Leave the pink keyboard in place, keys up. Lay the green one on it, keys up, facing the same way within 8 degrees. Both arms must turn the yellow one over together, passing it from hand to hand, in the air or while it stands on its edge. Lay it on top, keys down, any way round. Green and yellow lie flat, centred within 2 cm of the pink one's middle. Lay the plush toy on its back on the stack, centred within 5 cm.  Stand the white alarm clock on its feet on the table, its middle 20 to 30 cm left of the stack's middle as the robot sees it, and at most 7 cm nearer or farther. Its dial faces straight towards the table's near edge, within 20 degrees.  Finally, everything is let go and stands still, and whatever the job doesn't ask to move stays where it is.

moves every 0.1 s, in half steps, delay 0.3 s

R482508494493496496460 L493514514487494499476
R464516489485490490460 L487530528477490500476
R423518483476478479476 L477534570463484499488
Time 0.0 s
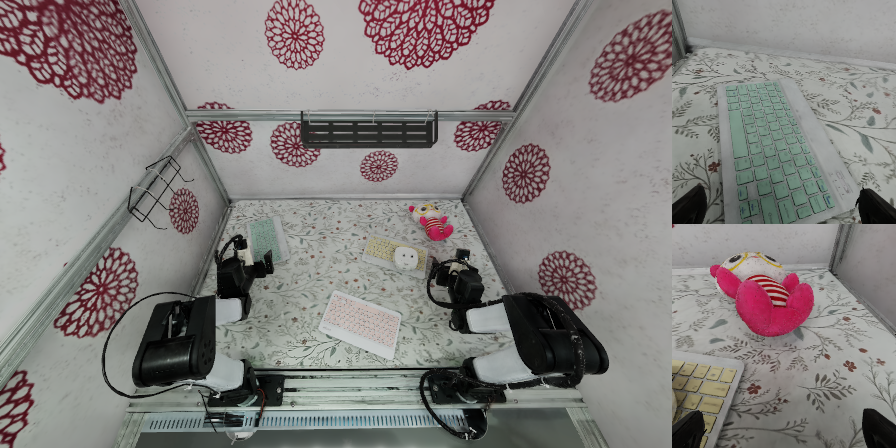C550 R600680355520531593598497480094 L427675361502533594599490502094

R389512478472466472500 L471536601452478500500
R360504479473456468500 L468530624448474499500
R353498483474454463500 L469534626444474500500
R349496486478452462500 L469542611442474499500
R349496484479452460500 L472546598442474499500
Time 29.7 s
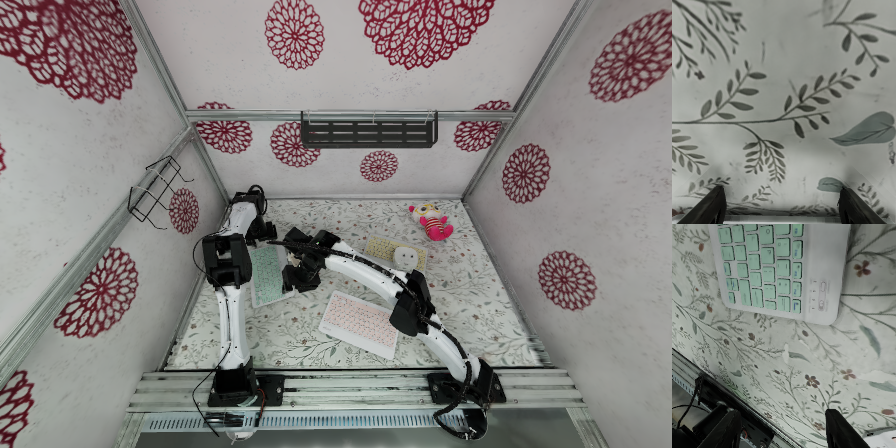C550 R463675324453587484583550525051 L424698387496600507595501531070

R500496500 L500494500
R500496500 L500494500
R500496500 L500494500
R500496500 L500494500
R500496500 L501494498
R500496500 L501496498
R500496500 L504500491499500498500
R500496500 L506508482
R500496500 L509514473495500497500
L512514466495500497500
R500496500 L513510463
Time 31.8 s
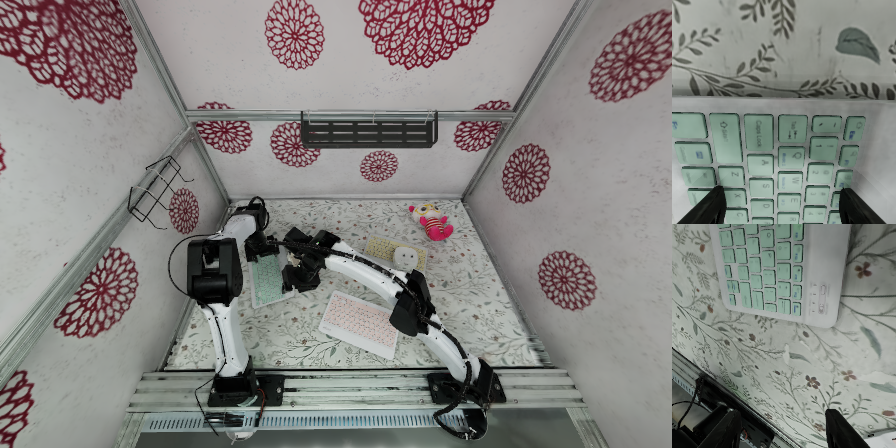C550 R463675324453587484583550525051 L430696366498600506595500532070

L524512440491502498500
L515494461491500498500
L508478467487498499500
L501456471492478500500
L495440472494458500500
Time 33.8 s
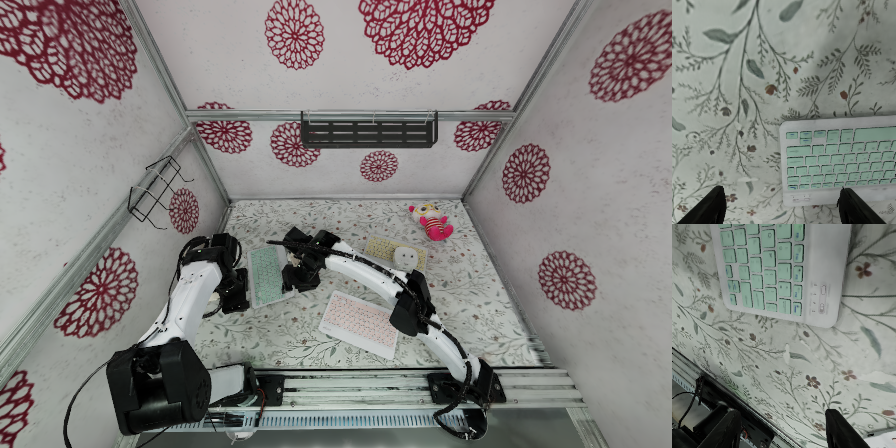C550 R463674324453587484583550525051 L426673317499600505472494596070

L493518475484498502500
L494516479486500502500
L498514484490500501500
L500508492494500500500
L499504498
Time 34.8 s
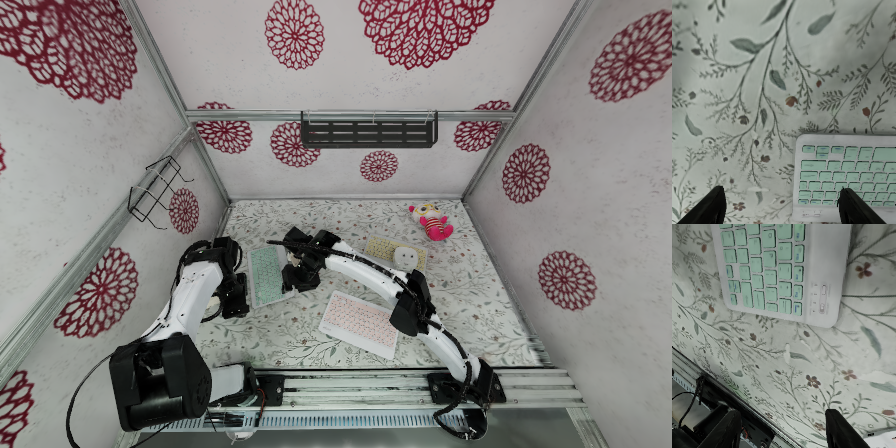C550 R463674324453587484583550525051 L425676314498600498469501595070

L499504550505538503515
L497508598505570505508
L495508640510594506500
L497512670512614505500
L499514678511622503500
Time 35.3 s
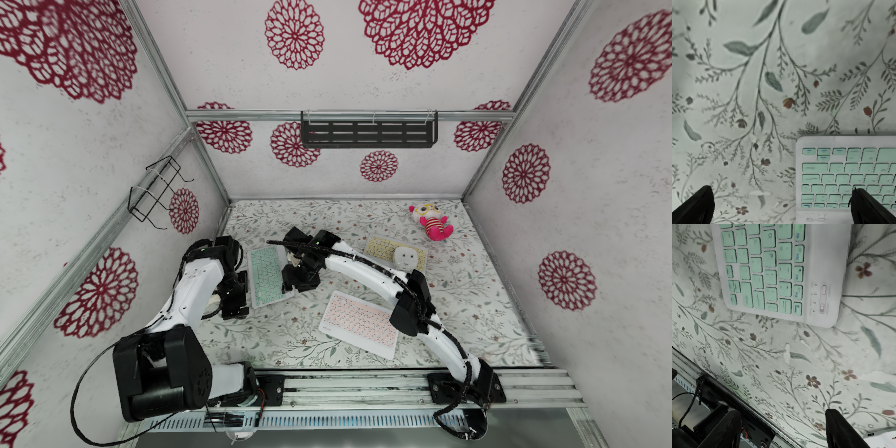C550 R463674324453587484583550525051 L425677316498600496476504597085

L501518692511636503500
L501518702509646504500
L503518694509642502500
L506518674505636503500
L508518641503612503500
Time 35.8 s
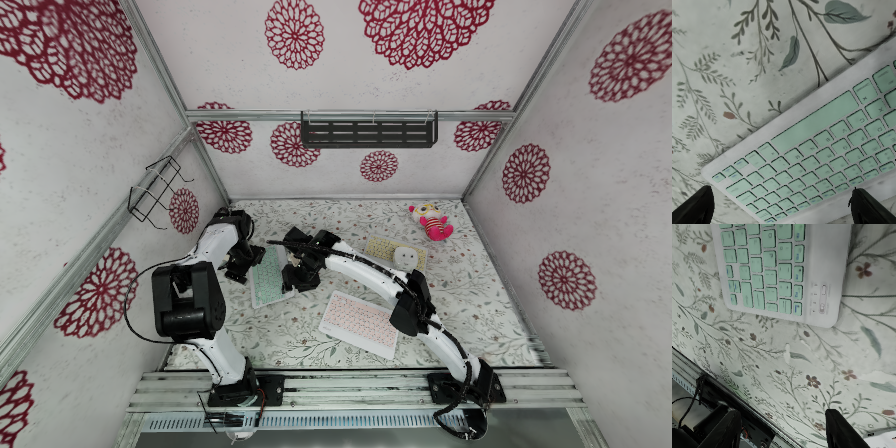C550 R463674324453587484583550525051 L424682348496600500542502591085

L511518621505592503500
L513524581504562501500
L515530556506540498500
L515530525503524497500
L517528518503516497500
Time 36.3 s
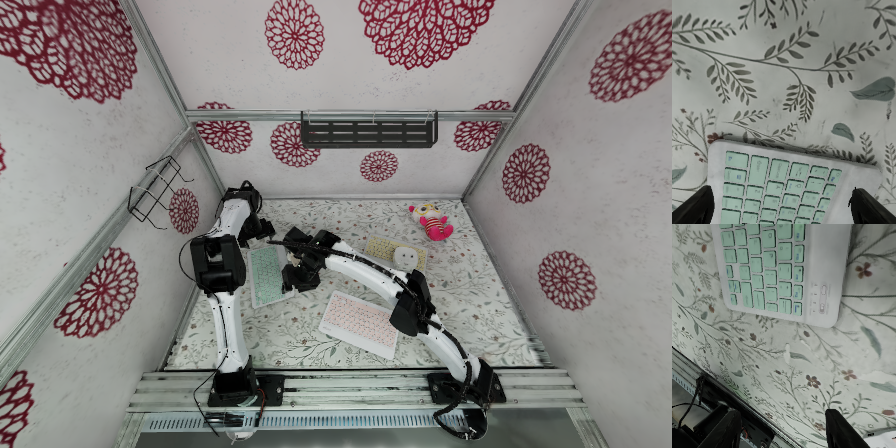C550 R463674324453587484583550525051 L422688382495600508590501545085

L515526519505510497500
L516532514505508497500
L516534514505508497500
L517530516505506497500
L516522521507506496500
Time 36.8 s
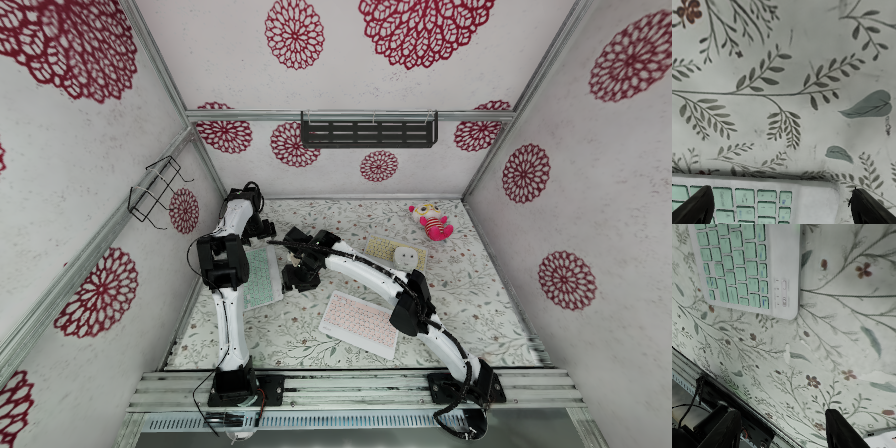C550 R463674324453587484583550525051 L422692384495600507594502534085

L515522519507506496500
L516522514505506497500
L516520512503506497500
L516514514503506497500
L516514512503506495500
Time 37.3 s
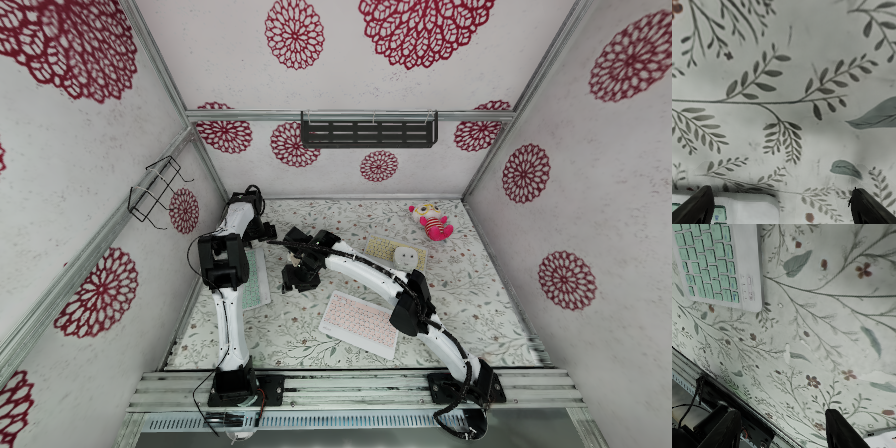C550 R463674324453587484583550525051 L422696384495600508594502534085

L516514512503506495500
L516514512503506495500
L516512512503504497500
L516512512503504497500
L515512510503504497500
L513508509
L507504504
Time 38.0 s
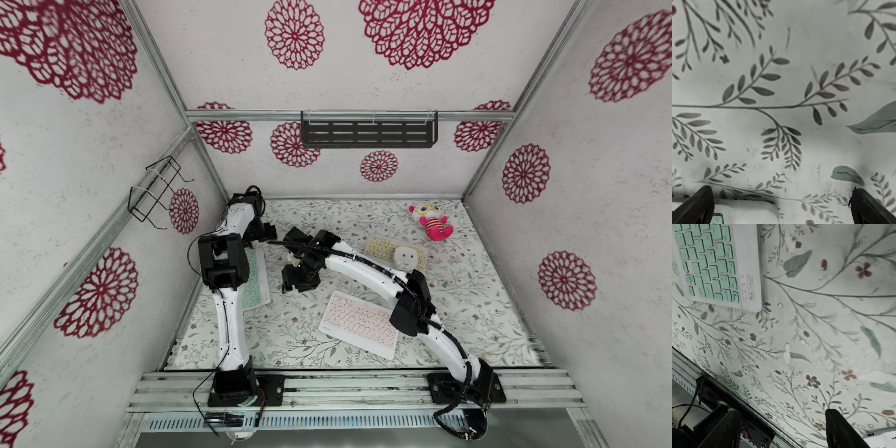C550 R463674324453587484583550525051 L422697385495600508594502533085

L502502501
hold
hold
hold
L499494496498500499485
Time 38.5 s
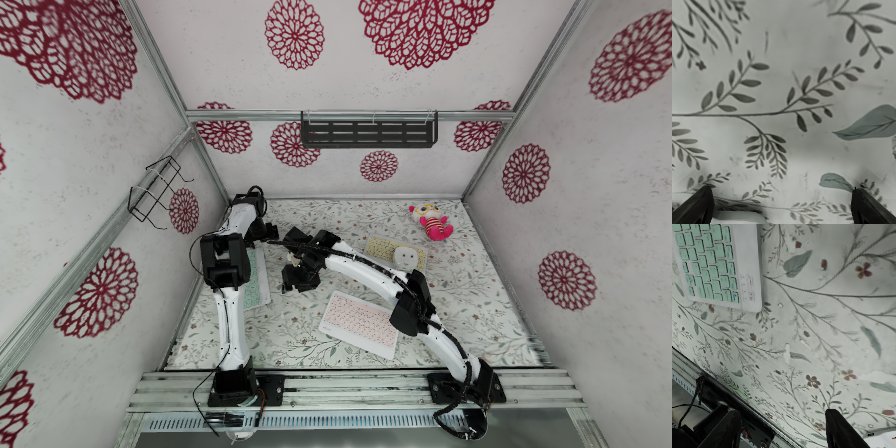C550 R463674324453587484583550525051 L424698386496600509595500532085

L499486496496502499485
L481474497500502500492
L465462499502504501500
L427458490504504501500
L394456482507504502500
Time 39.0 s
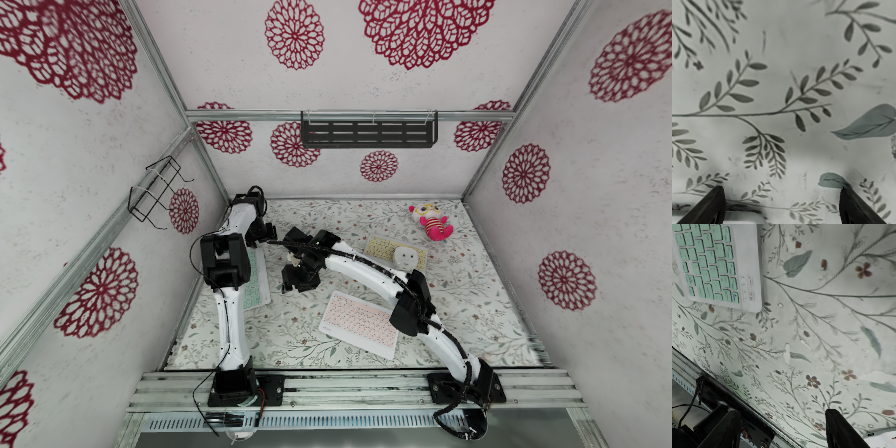C550 R463674324453587484583550525051 L424698386497600509595500531070

L373458473509500502500
L372458469509498504500
L405466477509498504500
L435474488509498504500
L467478498509500504500
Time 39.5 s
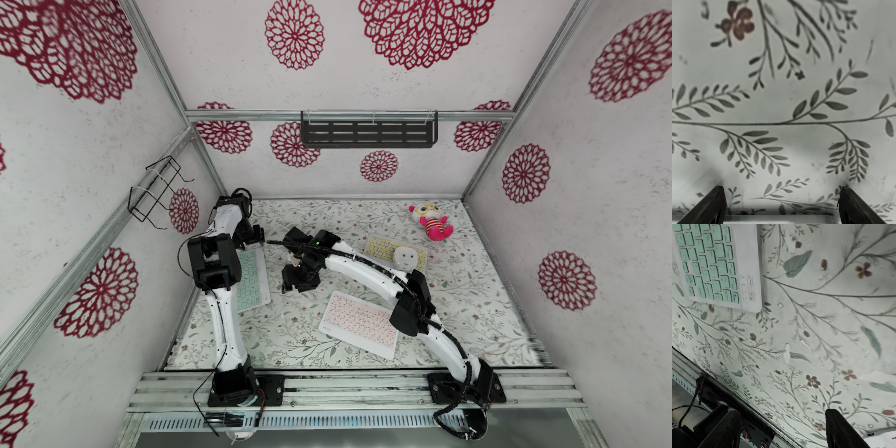C550 R463674324453587484583550525051 L410698382498600507595499530070

L484482502509502504500
L488488501507500504500
L488492501507500502500
L488498501
L488502501
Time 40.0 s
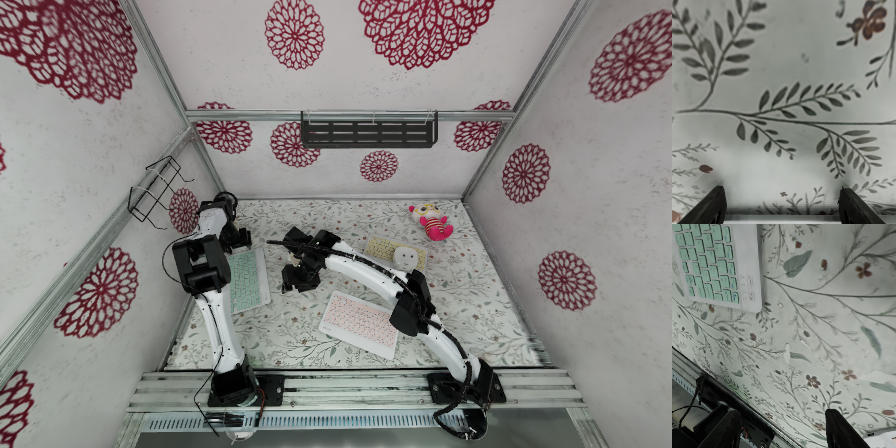C550 R463674324453587484583550525051 L400698379498600508595499531070

L490504501
L490506501502498501500
L490504501
L490504501
L490504501
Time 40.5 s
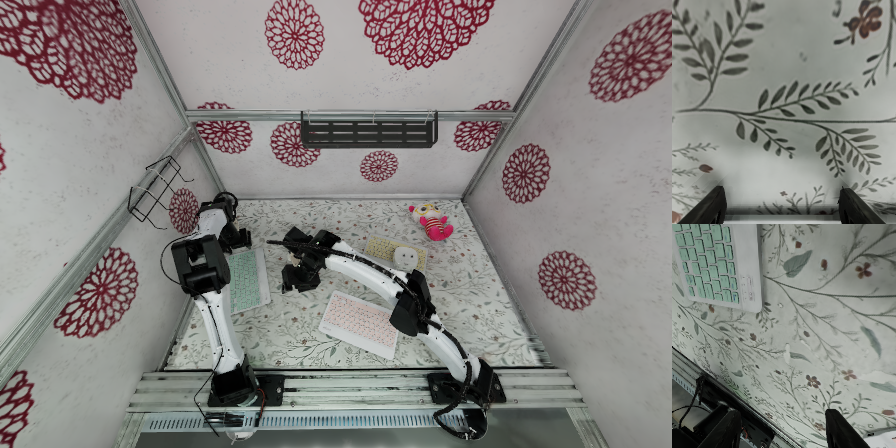C550 R463674324453587484583550525051 L400698379498599510595499530070

L490504501
L490504501
L490504501
L490504501
L490504501
L491504498
L491504498
L494504493
L497502488
L501502481
L502502477
L505502472
L509502464
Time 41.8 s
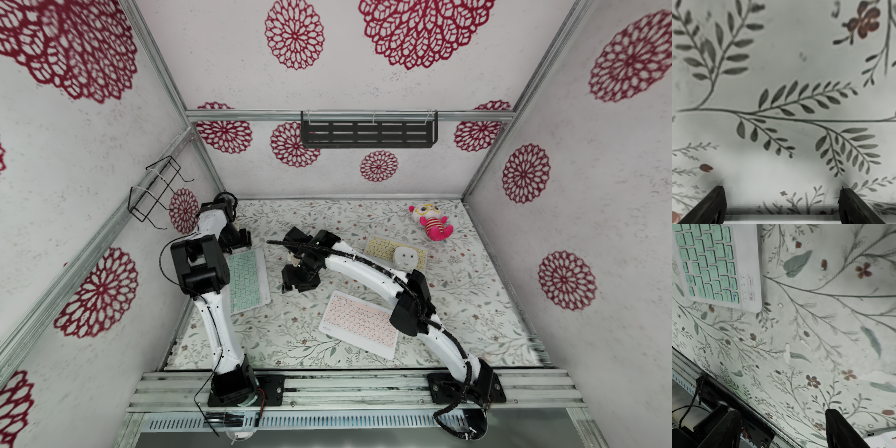C550 R463674324453587484583550525051 L400698379497599512595499530070

L514502457494496500500
L516502452491496498500
L523502444489496497500
L529504439486496495500
L539504428484496496500
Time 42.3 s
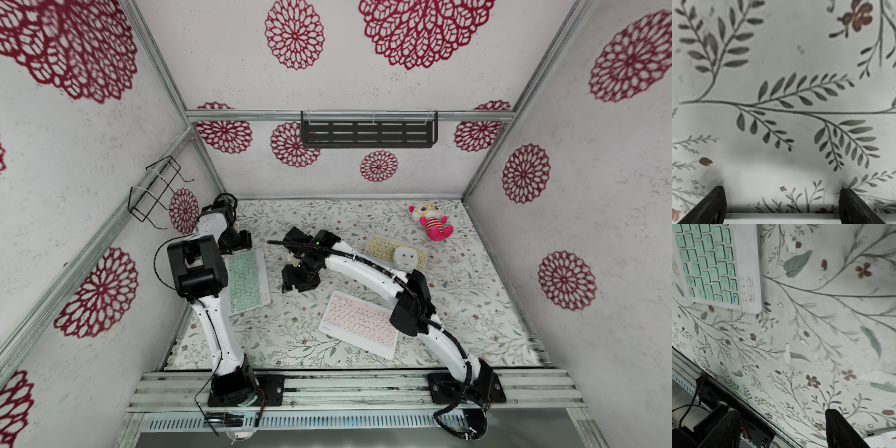C550 R463674324453587484583550525051 L401698377495599516596500530070

L547504419484496494500
L550504416482496494500
L550504421482494494500
L545504426482494494500
L545504426482494494500
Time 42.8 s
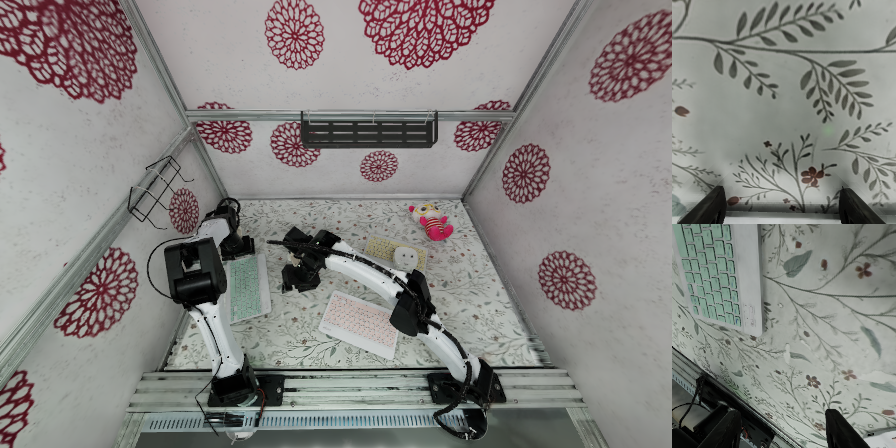C550 R463674324453587484583550525051 L406698370495599516596500529070

L544504424482494494500
L546504422482496494500
L546504422482496494500
L544504422482496494500
L540504425482496494500
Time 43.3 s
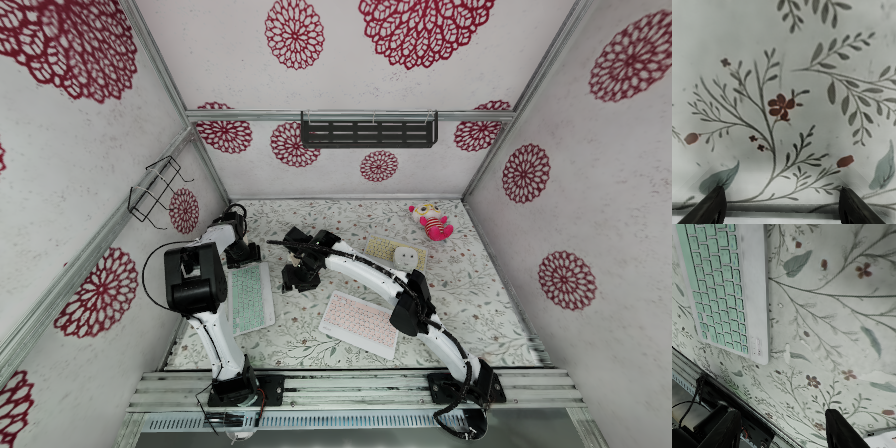C550 R463674324453587484583550525051 L414698362496599513595500530070

L537504428482496494500
L531504438484496494500
L525504444484496494500
L500500500500500500500
L500500500
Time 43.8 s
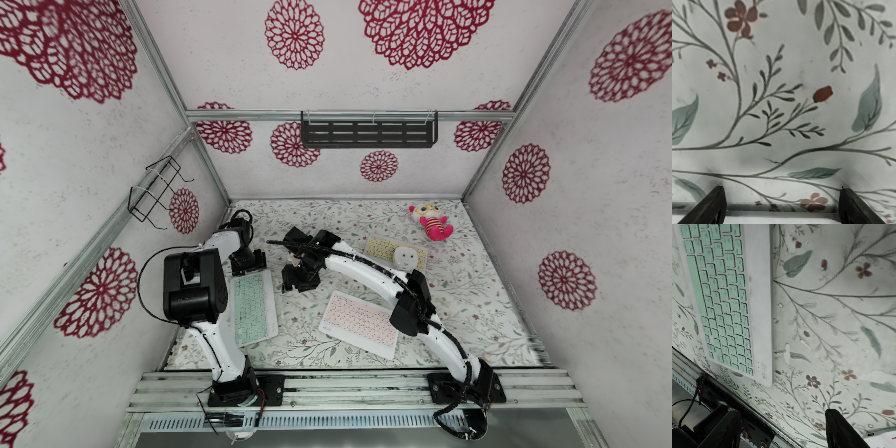C550 R463674324453587484583550525051 L420698354497599510596500529070

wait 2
L499492496496500499500
L500482492494500500500
L500458485496494499500
L498434478496488499500
L498420445499466498500
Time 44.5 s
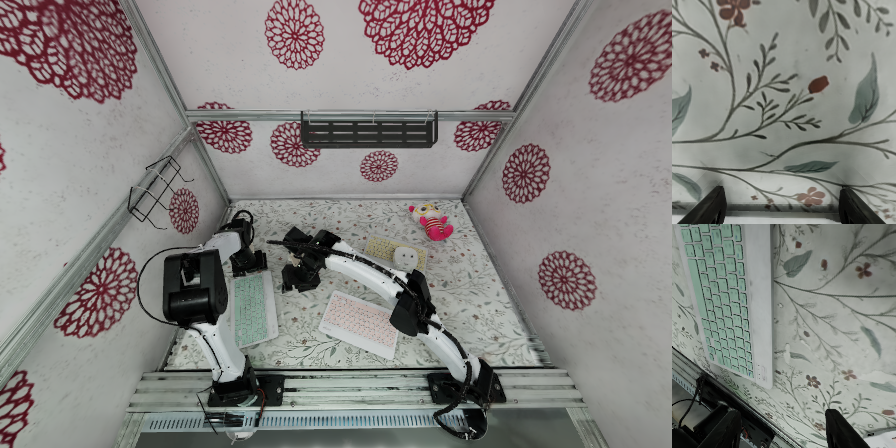C550 R463674324453587484583550525051 L420698354497599510596500529070

L495410419506446498500
L494416373506420500500
L490434345502400499500
L484450335497374497500
L476454337495356497500
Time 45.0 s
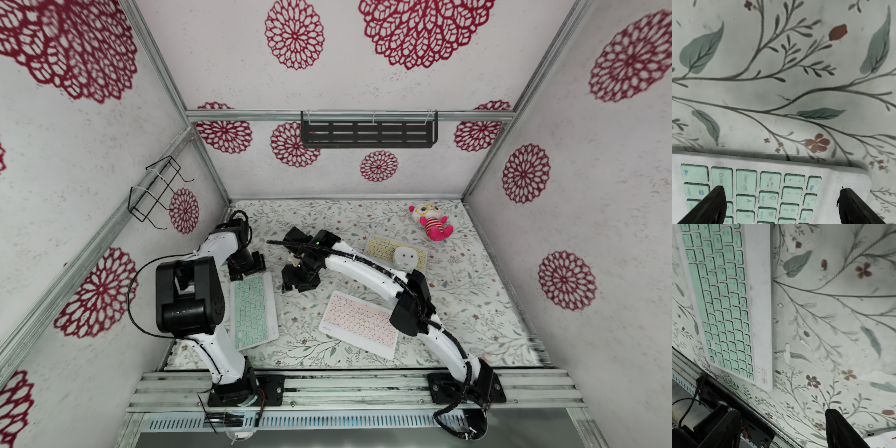C550 R463674324453587484583550525051 L422691345497600506591500541070

L466456377496354499500
L460458409496358499500
L448464452496370501500
L440466474496378501500
L442464499499408502500
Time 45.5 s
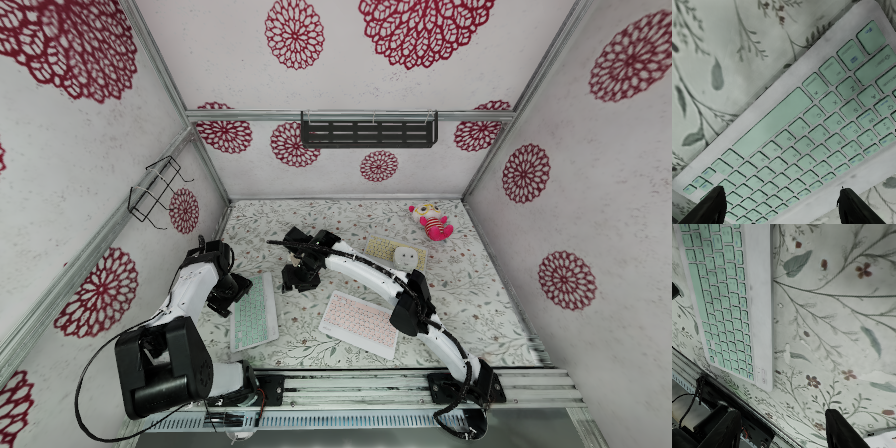C550 R463674324453587484583550525051 L418682317497600502539499592070

L445468510501432504500
L466476505501460504500
L482480496501476504500
L492482492501486504500
L492482492501490504500
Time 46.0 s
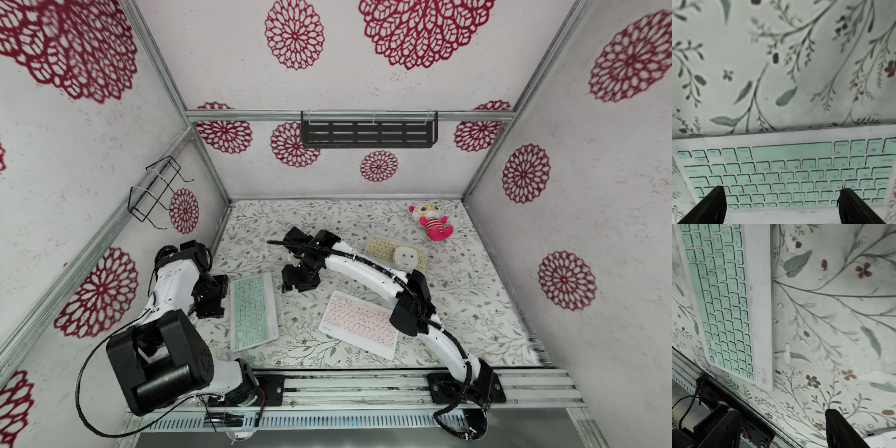C550 R463674324453587484583550525051 L408679314499600498480501598070

L492482492501492504500
L492480494501492504500
L493482496501494504500
L493484498501496504500
L495488497
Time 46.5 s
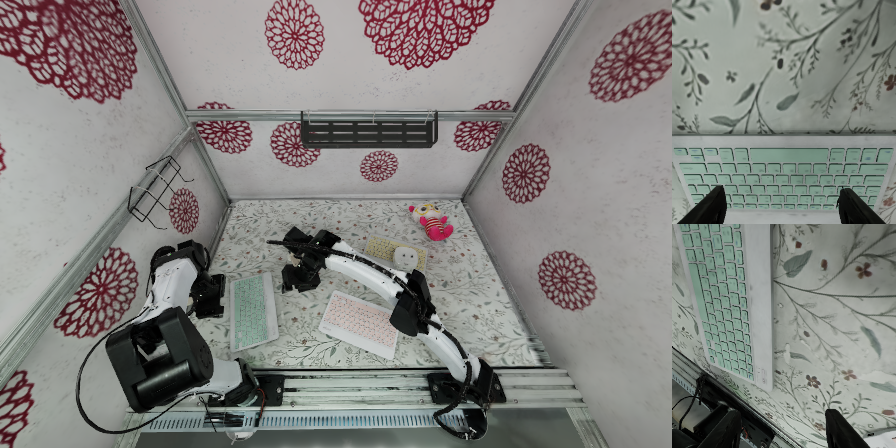C550 R463674324453587484583550525051 L407679314499600498474502597070

L495492497
L498496499
hold
hold
hold
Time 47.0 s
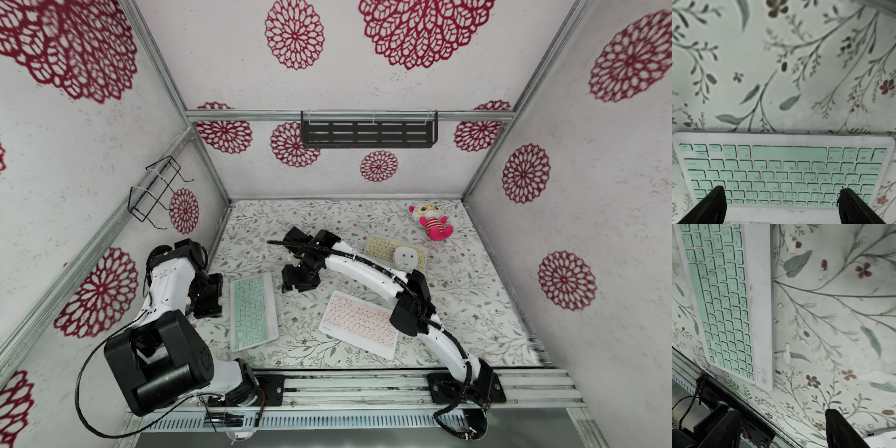C550 R463674324453587484583550525051 L406677314498600498472502596070

R499508504 L497510503502500501515
R496516509502502501500 L491520506505500503515
R499536513 L489542505507500504508
R504558515502504499500 L490562501507500504500
R506564515 L495572495
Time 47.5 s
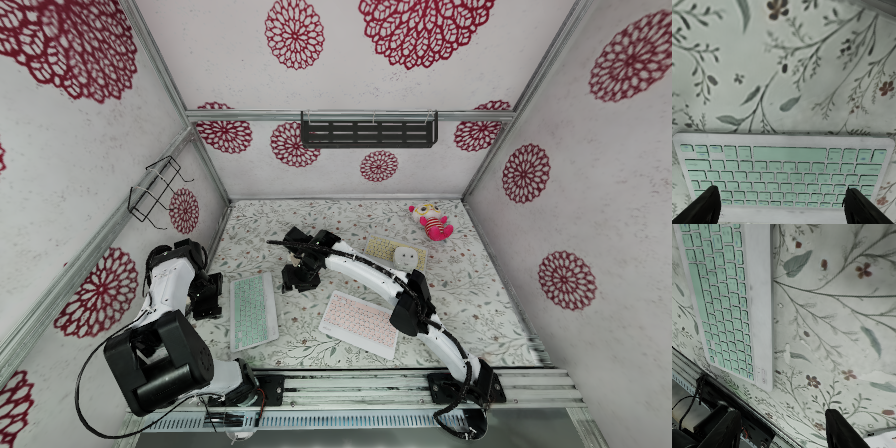C550 R463674324453587484583550525051 L406677314498600498472501596080

R503556518502504501500 L494570502504502501500
R498542517505504503500 L495562505
R498532515505504505500 L495558505
R499530511 L501552502500504500500
R500526508 L502548499
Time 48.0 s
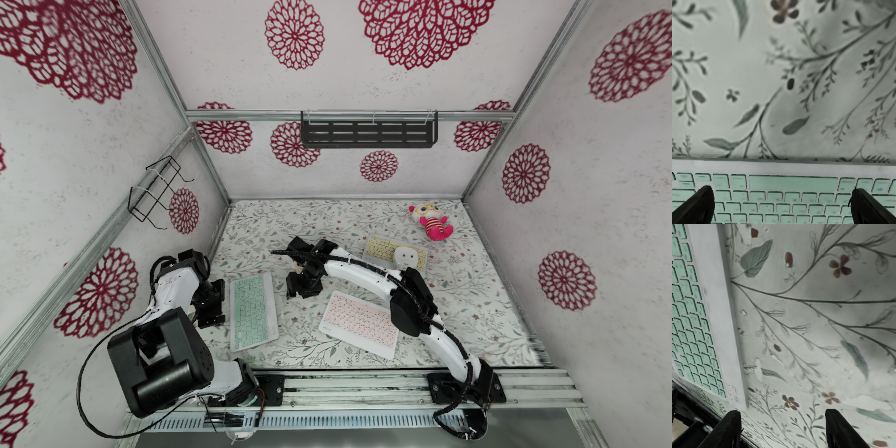C550 R465687324456588483585547524051 L405686312496600500469499595085

R498516509 L502542499498504499500
R498512509 L502540499498504499500
R500510508 L503538497495504497500
R500510508 L505536497495504497500
R502510506500502500500 L505536495495504497500
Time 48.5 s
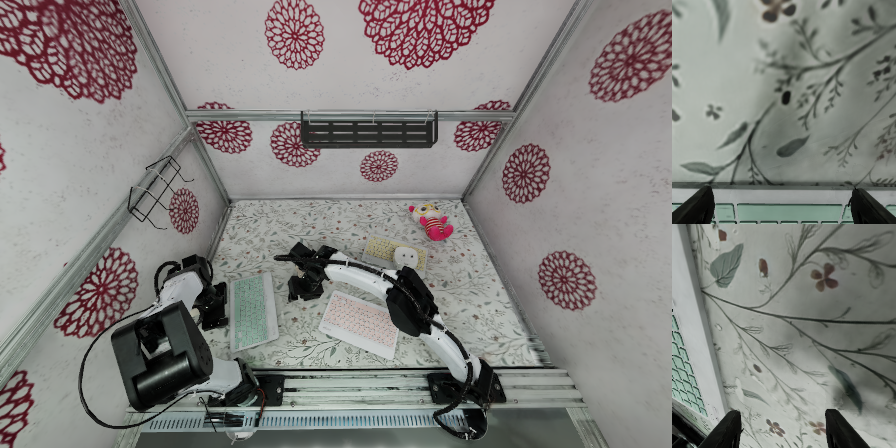C550 R465693324455588484585547524051 L405693313496600501469497595085

R502512506 L506534492495504497500
R503512505 L508532490495504497500
R505514505 L508528490495504497500
R505514505 L508526490495504497500
R505514503 L508524490495504497500
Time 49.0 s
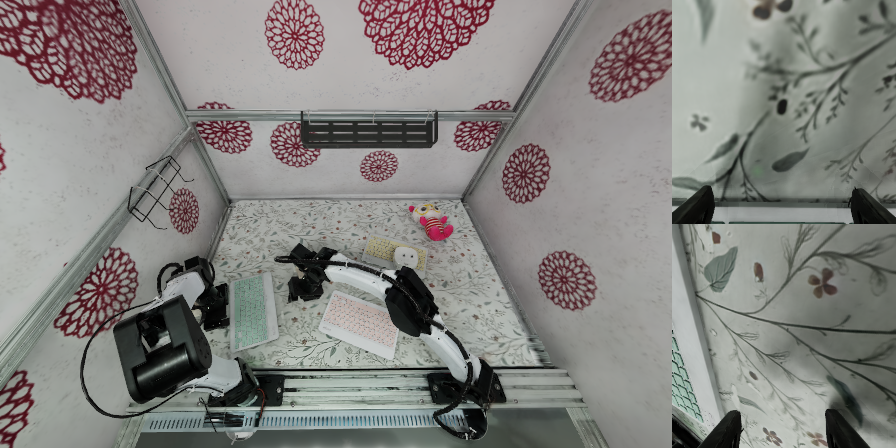C550 R465695325455588485584548525051 L404696313496600501469498595085

R505514503 L508522490495504497500
R507514502 L508522490495504497500
R507512502 L508520490495504497500
R505510503 L506516492495504497500
R505510503 L505512495
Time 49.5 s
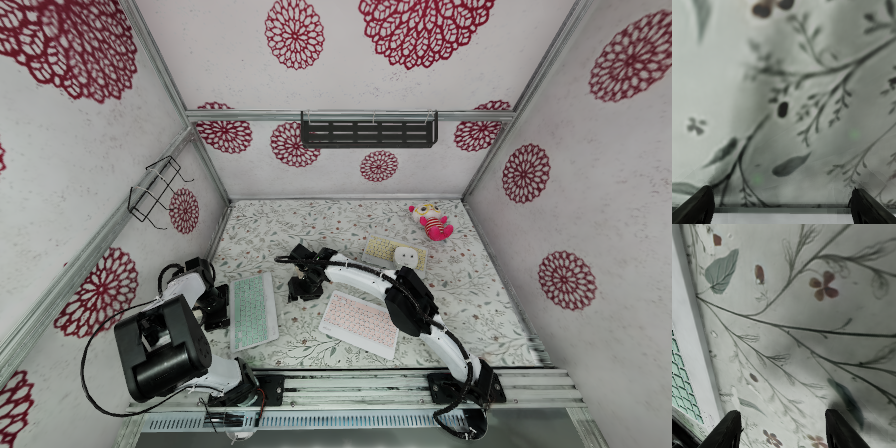C550 R464695325454588485584548525051 L405697313496600501469498595085

R505510503 L503512495
R504510501 L503512495
R504510501 L503512495
R504510501 L503512495
R504508499 L505512495
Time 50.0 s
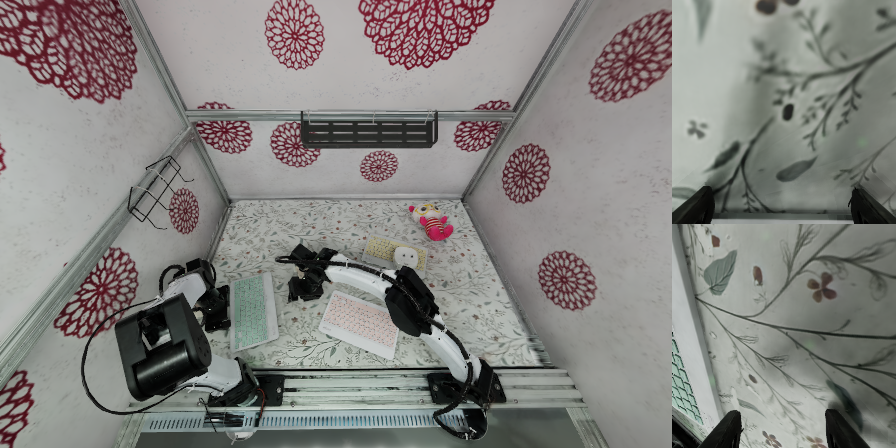C550 R464695325454587485584549524051 L405698313496600500470498595085

R504508499 L505512495
R504508499 L503512495
R504508499 L502512493
R504508499 L503512495
R504508499 L505512495
R504506499 L507510496
R504502499 L509510496
R504502499 L516508498
R504504499 L523506500
R504502499 L536504503
R504502499 L545504507
R504502499 L554504509498496494500
R504502499 L562504509500496492500
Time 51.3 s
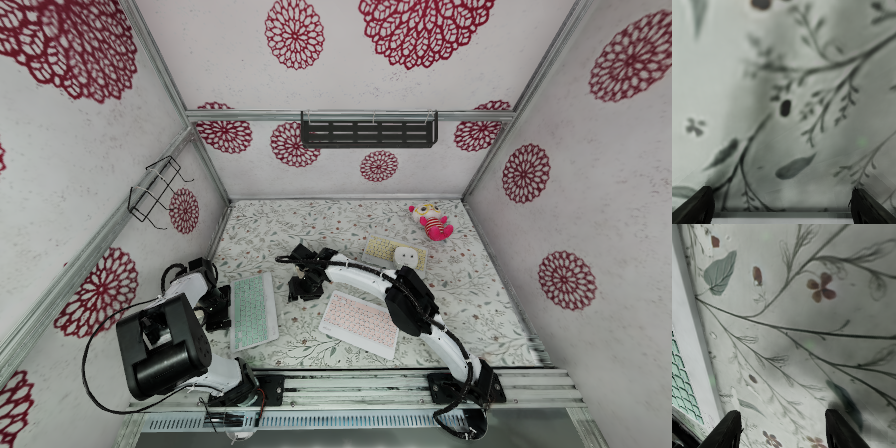C550 R464695325453587485584549524051 L406698313495600500472499596085

R504502499 L569504509502494491500
R504502499 L571504510501492489500
L575504511501492489500
L580504514501490487500
L578504515501490487500
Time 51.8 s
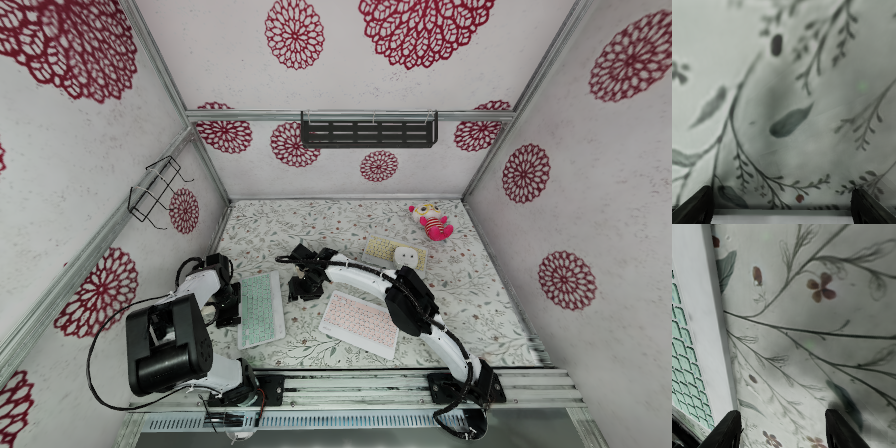C550 R464695325453587485584549524051 L413698315491600498475499597085

L574504514501490487500
L565504512501490489500
L561504513501490487500
L559504513501490487500
L557504514501490487500
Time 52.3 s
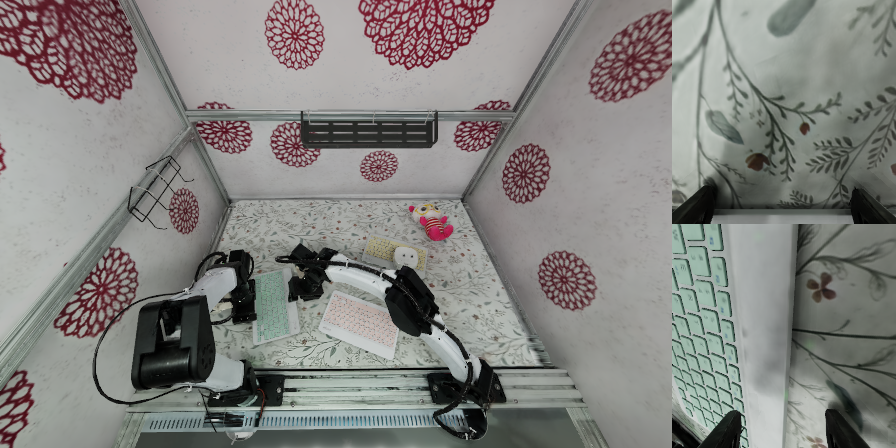C550 R464695325453587485584549524051 L424698318491600499475499597085

L555504514501492487500
L554504515501492487500
L549506514500494485500
R495500497 L549506514502494485500
R492500494 L545504513504496482500
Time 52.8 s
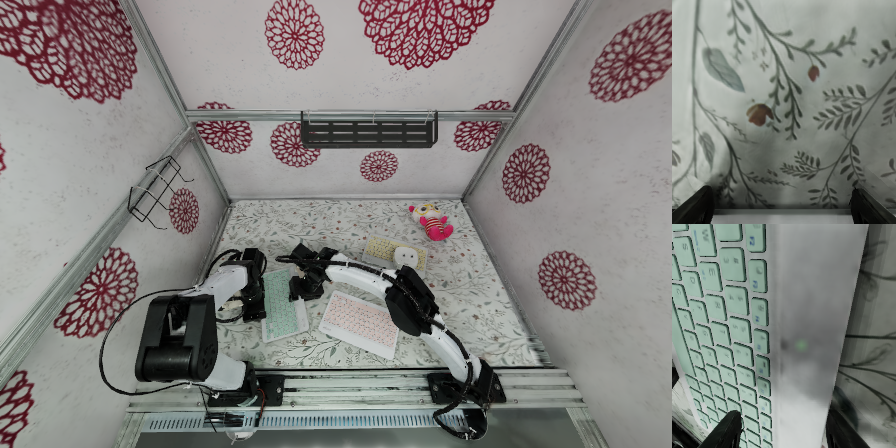C550 R465695325454588485584548524051 L430698320490599498474499596085

R490500494 L545506513503496481500
R490500492 L543506514503496481500
R488500493 L543506514503496481500
R490500492 L543506514505496480500
R490500492 L543506514505496480500
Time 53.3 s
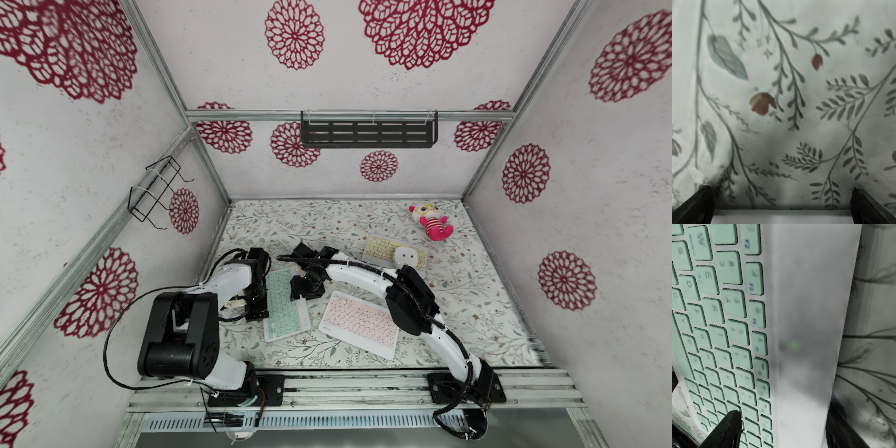C550 R466695326455588486585547523050 L431698320487599497473499596085

R488500493 L543506514505496480500
R490500492 L543506514505496478500
R479494491498498509500 L538510513505496478500
R470488487495498514500 L534514512505496478500
R456478483493498520500 L534512512505496480500
R445470479493498527500 L534512510503496479500
R445460479489496538500 L535512507503498481500
R447450481488494549500 L535512507503498481500
R448442483488494557500 L535512507503498481500
R448434485491492560500 L535512507503496481500
R448426483491492562500 L535512507503498481500
R448418483494490564500 L535512507503498481500
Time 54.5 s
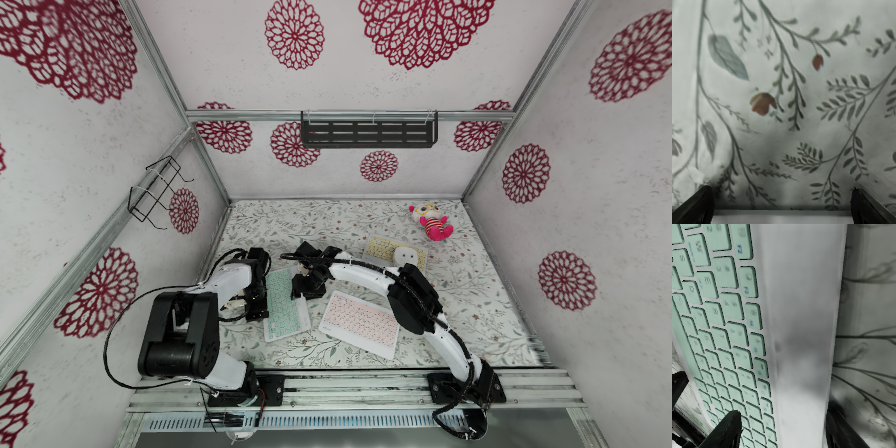C550 R466695326449584483583553517050 L431698320487599497472499596085

R445410481494490564500 L535512507503498481500
R445400481494488566500 L535512507503498481500
R445392481497488569500 L535512507503498481500
R445384479498486571500 L535512507503498481500
R441394478503484565500 L535512507503498481500
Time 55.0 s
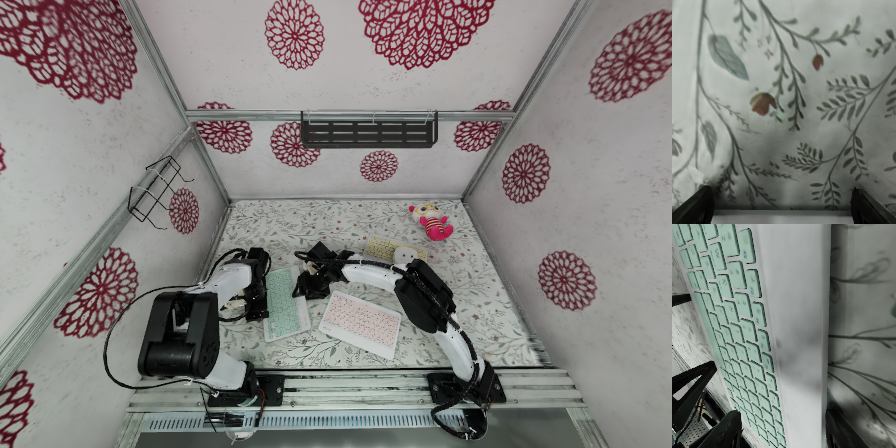C550 R467694327433572480572569508050 L431698320487599497472499596085

R438402475507482558500 L535512507503498481500
R435408474512482553500 L535512507503498481500
R437412473513480550500 L535512507503498481500
R441412472514480546500 L535512507503498481500
R445416471513480542500 L535512507503498481500
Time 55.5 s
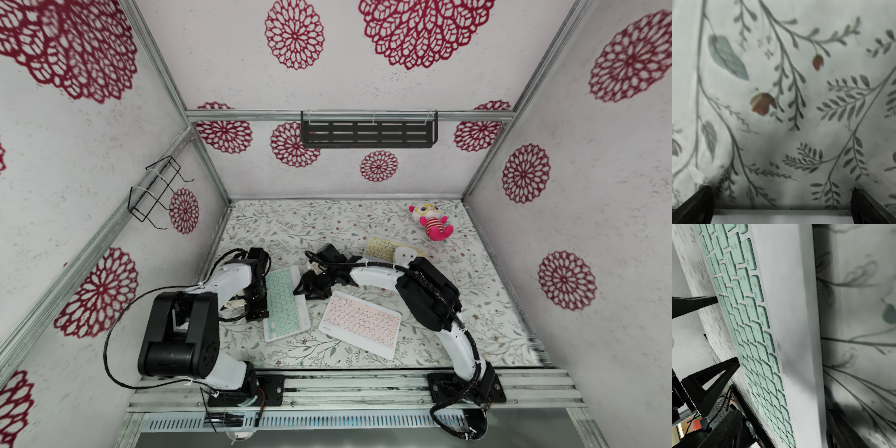C550 R467693327422559479560580500051 L431698320487599497472499596085

R451424471512480536500 L535512507503498481500
R457430470511482532500 L535512507503498481500
R457432470511482532500 L535512507503498481500
R459434469510482530500 L535512507503498481500
R464438474510484529500 L535512507503498481500
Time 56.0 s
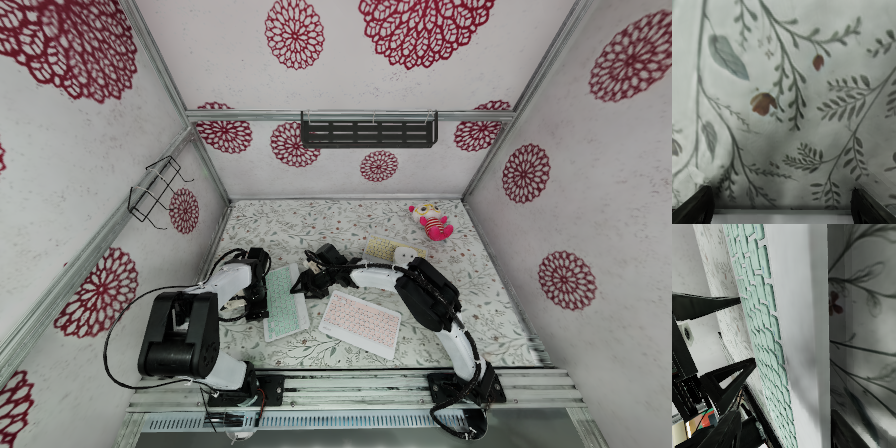C550 R464691328418553479554584501051 L431698320487599497472499596085

R476448486508488523500 L535512507503498481500
R485458498509492518500 L535512507503498481500
R491466506507498513500 L535512507503498481500
R496476509506500507500 L535512507503498481500
R499482511505502505500 L535512507503498481500
